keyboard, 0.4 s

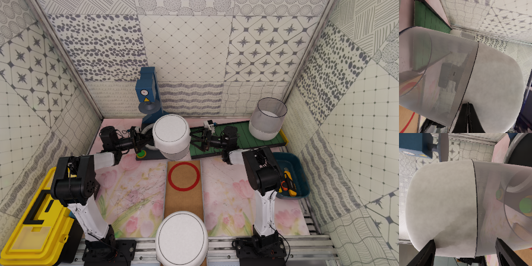R -26 703 539, -99 -2 16, 1 99 14, 74. L -225 704 542, 93 5 36, -3 -98 21, 3. Camera 889, 1 77 63, 100 -1 0

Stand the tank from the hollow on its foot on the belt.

R> d25 r5 s6 i21 e1 l2 L> d23 r9 s7 i18 q1 j5 x1
